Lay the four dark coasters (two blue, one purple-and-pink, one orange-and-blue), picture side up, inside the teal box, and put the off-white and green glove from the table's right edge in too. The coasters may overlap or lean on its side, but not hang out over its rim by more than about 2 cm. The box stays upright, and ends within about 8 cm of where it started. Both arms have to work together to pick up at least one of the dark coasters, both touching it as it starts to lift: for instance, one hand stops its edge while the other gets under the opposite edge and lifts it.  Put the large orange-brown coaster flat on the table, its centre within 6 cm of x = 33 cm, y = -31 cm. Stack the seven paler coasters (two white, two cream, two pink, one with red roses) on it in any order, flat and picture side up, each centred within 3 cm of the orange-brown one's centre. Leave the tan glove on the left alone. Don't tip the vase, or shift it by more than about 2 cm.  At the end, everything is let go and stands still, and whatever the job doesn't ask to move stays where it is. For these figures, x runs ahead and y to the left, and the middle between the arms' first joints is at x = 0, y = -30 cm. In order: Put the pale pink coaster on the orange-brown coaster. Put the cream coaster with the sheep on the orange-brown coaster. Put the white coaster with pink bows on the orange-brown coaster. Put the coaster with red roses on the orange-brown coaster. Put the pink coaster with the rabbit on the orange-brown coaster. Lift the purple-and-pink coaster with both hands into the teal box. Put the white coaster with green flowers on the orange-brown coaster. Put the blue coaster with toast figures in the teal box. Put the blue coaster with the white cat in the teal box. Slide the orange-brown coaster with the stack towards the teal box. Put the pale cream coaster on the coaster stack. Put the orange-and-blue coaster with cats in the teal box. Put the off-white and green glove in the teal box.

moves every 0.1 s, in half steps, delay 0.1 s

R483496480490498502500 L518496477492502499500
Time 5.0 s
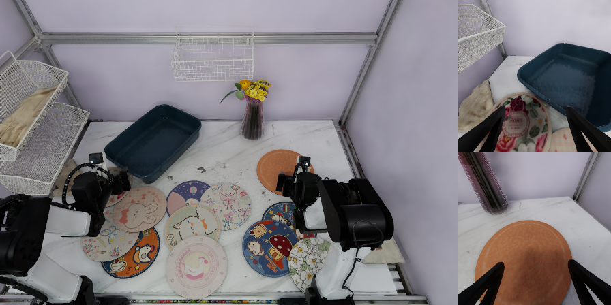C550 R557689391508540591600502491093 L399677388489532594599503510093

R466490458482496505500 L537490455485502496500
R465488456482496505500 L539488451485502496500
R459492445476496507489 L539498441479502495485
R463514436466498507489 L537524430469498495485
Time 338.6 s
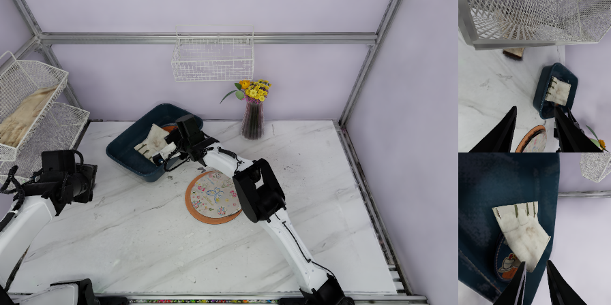C550 R442679419435552555461415534029 L392665370484573567517435574055

R569430466505504504500
R561452482505506504500
R566488483503510500507
R574514480499514498507
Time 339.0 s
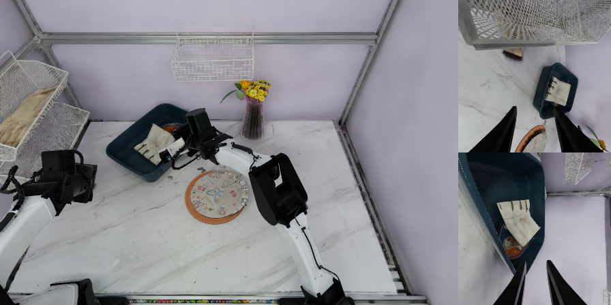C550 R452664414434547558465412532032 L392665370484573567517435574055

R582522474497518495500
R588508480500520497506
R591494488504522499505
R594492488504524499500
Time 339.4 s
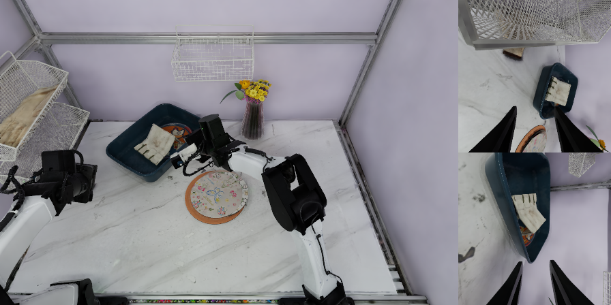C550 R464666407439550561466413536040 L392665370484573567517435574055

R568500496502520499500
R567508495500518497505
R572512489500520497505
R591520480498522497500
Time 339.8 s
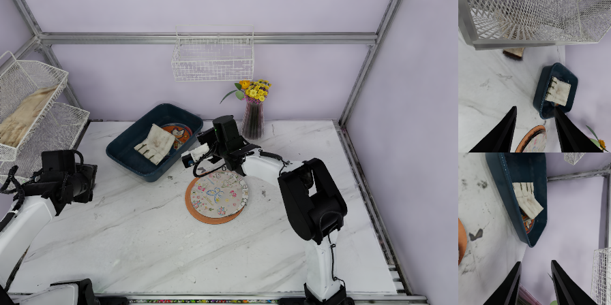C550 R475663405443548566469412537045 L392665370484573567517435574055

R572514491498518497500
R569506494500518497506
R572508489500518497506
R589518477497522495500
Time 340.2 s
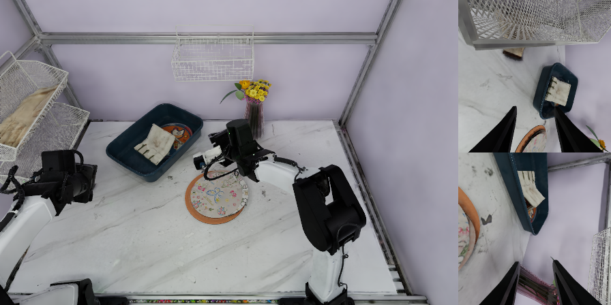C550 R486661402448548571473412539050 L392665370484573567517435574055

R570516488498518497500
R569512491499518496505
R574516487498518497505
R592522478497522495500
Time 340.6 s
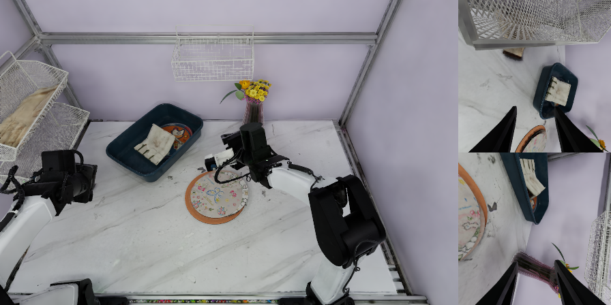C550 R496659398453547575476412540054 L392665370484573567517435574055

R571520487497518495500
R569516486497518495505
R573518483495518496505
R592524475494520495500
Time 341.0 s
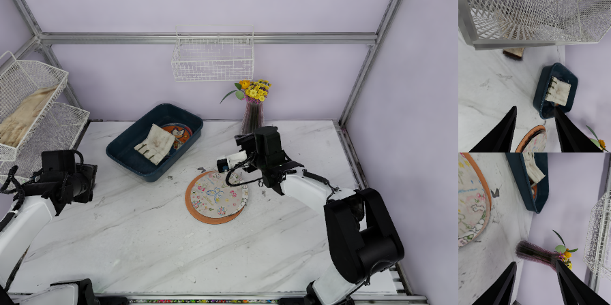C550 R507657395459546579479411541059 L392665370484573567517435574055

R573524483494518495500
R568526482492516496506
R570532478489516495506
R580536471488518494500
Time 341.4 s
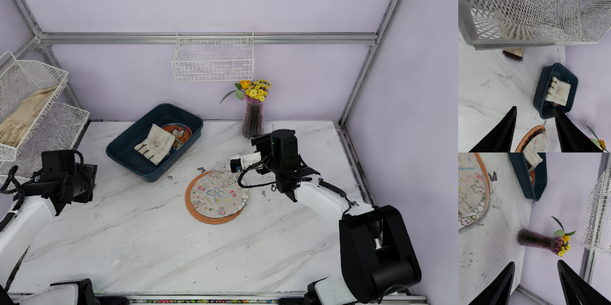C550 R519655393465544583483410541064 L392665370484573567517435574055

R569532476489514495500
R554532479489510495505
R545536481487508495505
R542540480487508495500
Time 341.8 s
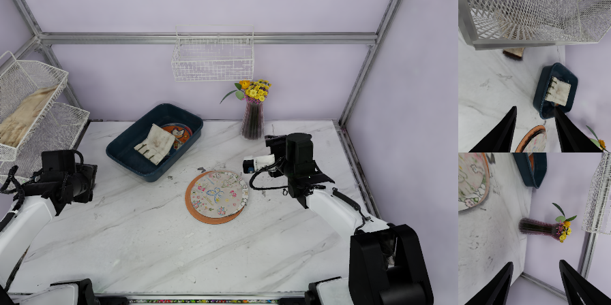C550 R529653390472544585487410542069 L392665370484573567517435574055

R538538481488506494500
R530538484489504495500
R527538486488502494500
R522538487488502494500
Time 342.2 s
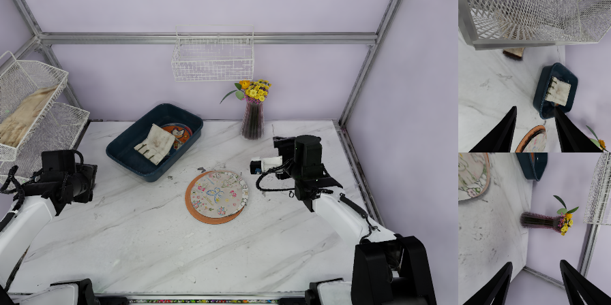C550 R534653389475544586489410543069 L392665370484573567517435574055

R521538488488502494500
R520538486489502495500
R521538488489502495500
R515538490489502495500
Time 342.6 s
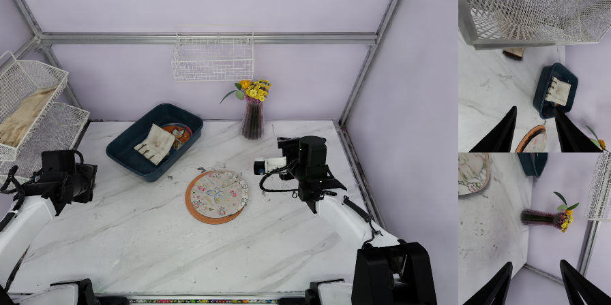C550 R537653387477544587489410543069 L392665370484573567517435574055

R510538493489500495500
R505538494489500495500
R505540494488500494500
R505540494488500494500
R505538494489500495500
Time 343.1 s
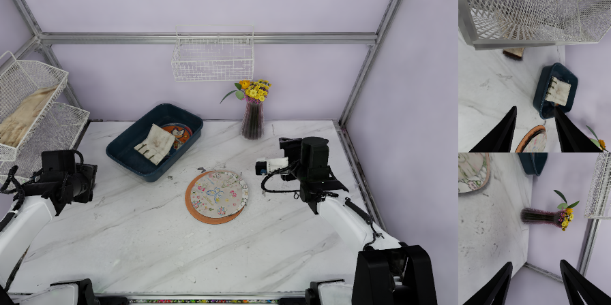C550 R537653387477545587489410543069 L392665370484573567517435574055

R507536495489500495500
R504528499492500496500
R504518502493500497500
R501510502
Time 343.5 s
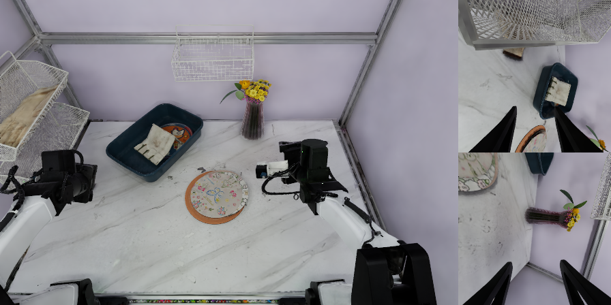C550 R538657386478548585487413547069 L392665370484573567517435574055

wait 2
R500496503
R500496503
R500496503
R500494503
R501494502
R501494502
R501494502
R500494503
R500494503 L520498491
R500494503 L539498483
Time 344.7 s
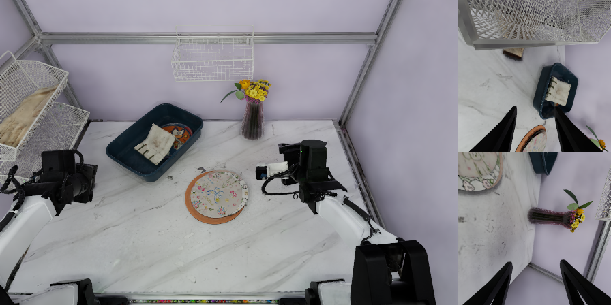C550 R538658386478550584487413548069 L392665370484572567517435574056

R501496502 L552496476
L544498472
L530506469496492501500
L513512474494492502500
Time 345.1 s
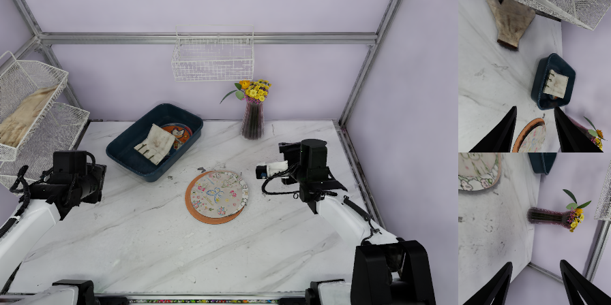C550 R538658386478549584487413548069 L402662368486571569519434572056

L510512476494492502500
L507510478496492501500
L512508479496494501500
L511508480
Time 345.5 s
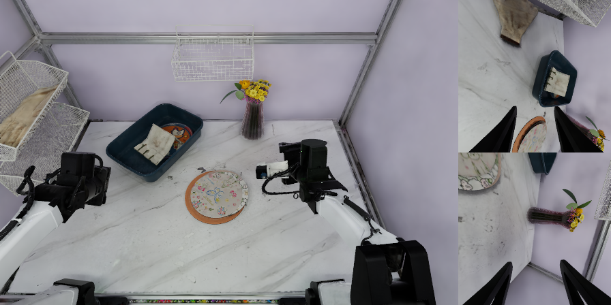C550 R538658386478549584487413548069 L404662366485572568518435573056

L511508480
L509506482
L507504483
L502504486
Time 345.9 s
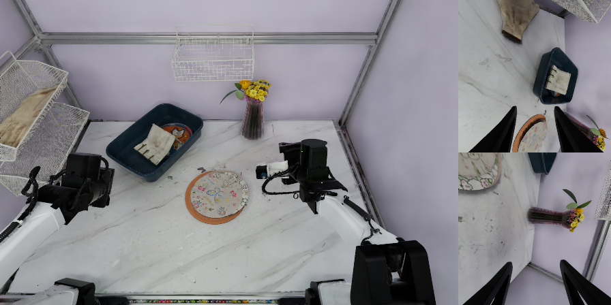C550 R538658386478549584487413548069 L407663365485572567518435574056

L498504487
L495504489
L496504491
L496504491
